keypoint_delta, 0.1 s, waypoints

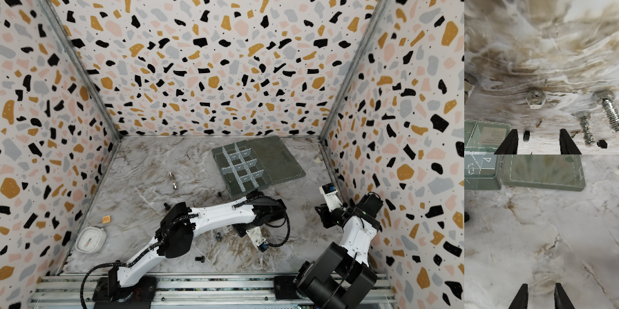R 346 760 382, -25 69 68, 94 0 35, 25. L 41 815 339, -23 94 27, -78 -1 -63, 37. Camera 883, 1 76 65, 100 -1 0

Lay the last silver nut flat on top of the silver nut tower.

R500499500503501501494501499 L496533511500501495506500503
